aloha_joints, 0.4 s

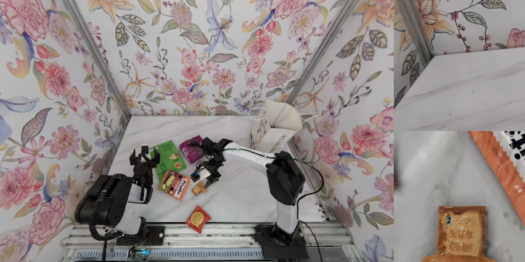R joints 44 115 86 -58 -32 -83, 214 32 74, -34 42 -84, 79 61 -2, 59. L joints -5 92 11 76 -20 12, 360 334 132, 96 27 -7, 25 -94 -23, 94. Camera -61 59 799, 64 0 -77, 0 -100 0
[-0.083, 1.600, 0.193, 1.331, -0.356, 0.208, 1.00, 0.775, 2.013, 1.506, -1.008, -0.564, -1.441, 0.62]

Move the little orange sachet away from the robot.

[-0.083, 1.600, 0.193, 1.331, -0.356, 0.208, 1.00, 0.803, 2.028, 1.453, -0.914, -0.559, -1.402, 0.64]
